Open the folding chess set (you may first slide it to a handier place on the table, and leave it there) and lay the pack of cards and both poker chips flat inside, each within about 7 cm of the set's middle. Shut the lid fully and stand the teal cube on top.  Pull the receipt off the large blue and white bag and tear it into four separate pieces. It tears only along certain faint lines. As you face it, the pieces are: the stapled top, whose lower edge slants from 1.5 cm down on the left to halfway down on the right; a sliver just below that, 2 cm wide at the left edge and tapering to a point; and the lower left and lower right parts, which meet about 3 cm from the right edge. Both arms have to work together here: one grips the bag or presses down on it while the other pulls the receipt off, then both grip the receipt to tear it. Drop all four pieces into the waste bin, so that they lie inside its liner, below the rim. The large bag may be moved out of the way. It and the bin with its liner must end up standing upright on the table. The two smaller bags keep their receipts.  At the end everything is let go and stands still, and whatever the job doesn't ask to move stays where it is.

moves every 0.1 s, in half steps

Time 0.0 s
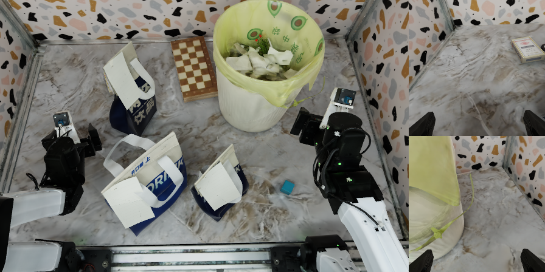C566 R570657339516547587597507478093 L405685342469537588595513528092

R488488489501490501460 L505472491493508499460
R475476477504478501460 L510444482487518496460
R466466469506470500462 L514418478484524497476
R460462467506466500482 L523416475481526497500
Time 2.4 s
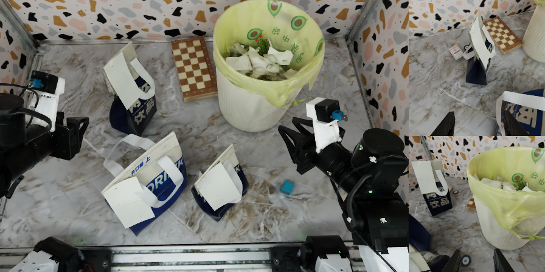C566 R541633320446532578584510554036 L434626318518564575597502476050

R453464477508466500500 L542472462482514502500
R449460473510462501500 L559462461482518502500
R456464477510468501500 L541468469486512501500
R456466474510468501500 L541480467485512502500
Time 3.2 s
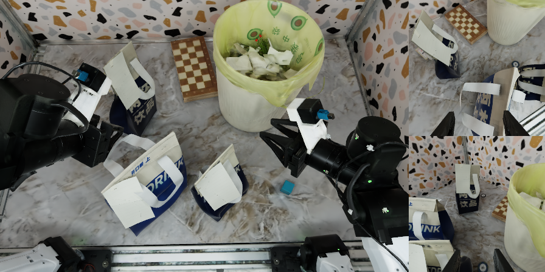C566 R528627314424528559562508578036 L457618310533575557587499452050

R449466467511458502500 L558514468479522511500
R446462468513456504500 L555528474477522514500
R440462462514452502500 L555540477476524518500
R450466466513460504500 L543534482478520515500
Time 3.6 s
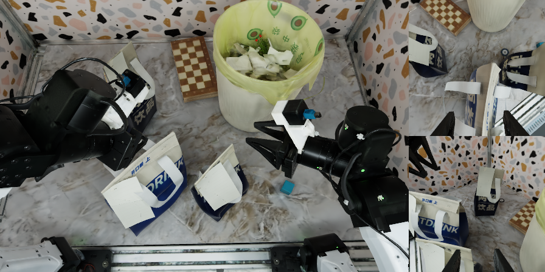C566 R520625310413526542545506589036 L468623308533584544581499441050

R451466465513460504500 L537546495477520520500
R450468463514458505500 L529554507477522523500
R454466467514462505500 L525544509480520520500
R448466465516458506500 L511530502485514514500
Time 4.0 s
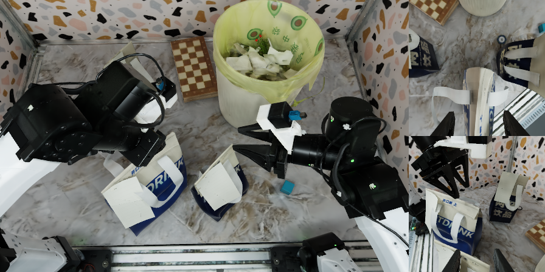C566 R513623306407525526528505596036 L474631310527591532576501435050

R443466462519452506500 L498508496492508506500
R437464460520448507500 L491492492
R444462461519452509500 L490490493
R453468466516460509500 L491492495
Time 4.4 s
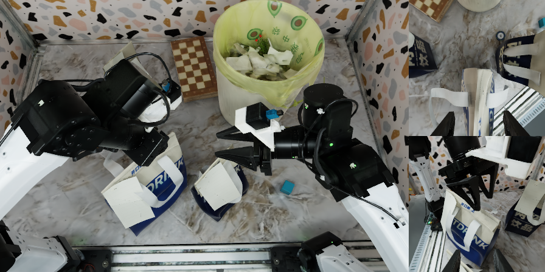C566 R503623303403524506506503600036 L474632309526592529574500433050

R471468472516472509500 L491492495
R476468476516476509500 L493494496
R479470479513478509500 L494496497
R476472479512478508500 L497498497
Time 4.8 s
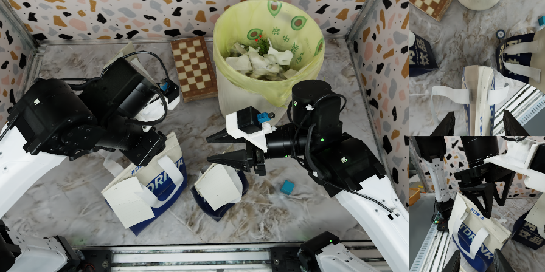C566 R500621300402522496496499600036 L473632309526592529574500433050

R476474482510478507500
R478476483510480507500
R481478483509480508500
R482480481507482507500
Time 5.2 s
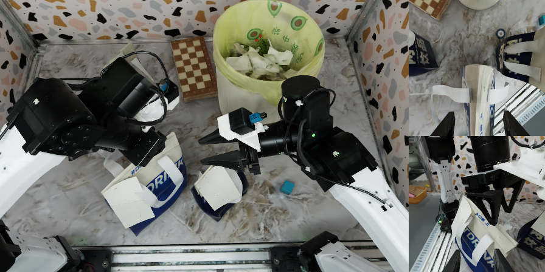C566 R497620298403521489489497599036 L473632309526592529574500433050

R485478484507484507500
R488478487507488507500
R494478489506490505500
R495480490506492505500
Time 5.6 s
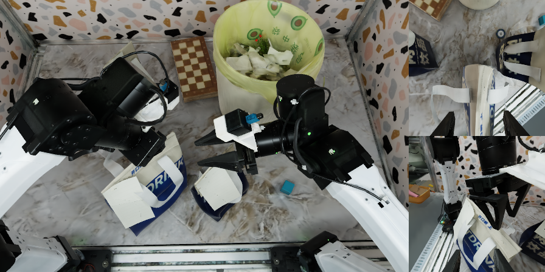C566 R495620298403520487485496599036 L473631309526592529574500433050

R497482492506492505500
R497484492504494504500
R498486493504494504500
R497490495
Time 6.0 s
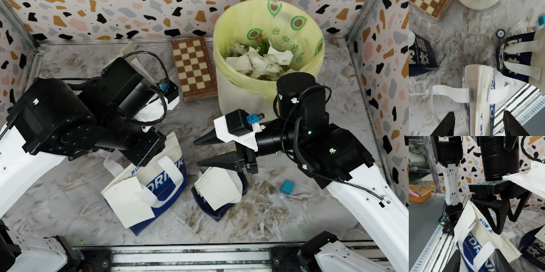C566 R495618297403519485483494598036 L473631309526592529574500433050

R500496497
hold
hold
hold
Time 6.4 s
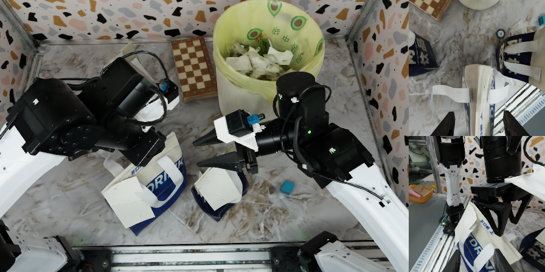C566 R495618296403519483482493598036 L473631309526592529574500433050

hold
L499526501
L499552501
L500576500
L507582507
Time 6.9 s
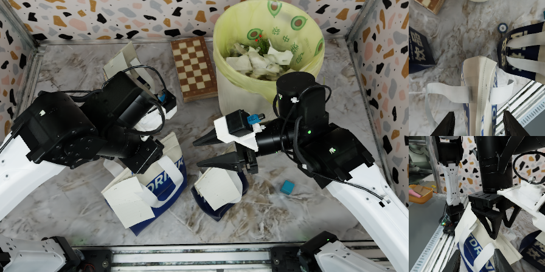C566 R495618296403519483482493598036 L471639307524593528574501433050

L513556512503500497460
L515528513504500496460
L515506513505500494468
L510506509504500496482
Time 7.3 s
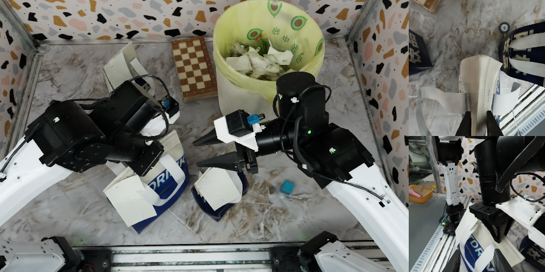C566 R495618296403519483482493598036 L472643308525592528574501433015

L506508505501500499484
L504506504501500499485
L504506504500500500486
L503506503500500500486
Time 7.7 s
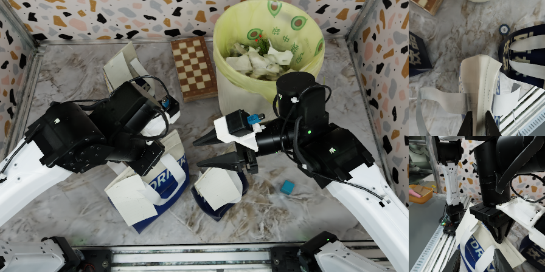C566 R495618296403519483482493598036 L473644308526592529574501433013

L497476506504500498490
L492444506507500495490
L492446506507500495490
L471436512510498495490
